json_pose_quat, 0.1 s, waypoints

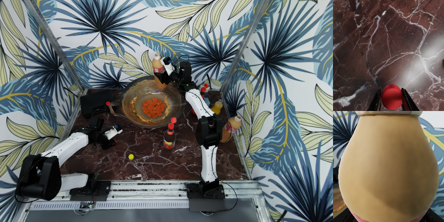R 573 -32 347, 60 79 -10, 79 -58 18, 66. L 242 233 56, 26 -30 -92, -74 -68 2, 28. Camera -128 -67 902, 59 -2 -81, 2 -100 4
{"right": {"position": [0.573, -0.032, 0.347], "rotation": [0.242, -0.632, -0.387, -0.627], "gripper": 0.066}, "left": {"position": [0.242, 0.233, 0.056], "rotation": [0.088, 0.897, -0.393, 0.181], "gripper": 0.028}}

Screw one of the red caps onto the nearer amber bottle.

{"right": {"position": [0.531, -0.023, 0.359], "rotation": [0.288, -0.670, -0.320, -0.606], "gripper": 0.026}, "left": {"position": [0.243, 0.233, 0.056], "rotation": [0.085, 0.898, -0.391, 0.184], "gripper": 0.000}}
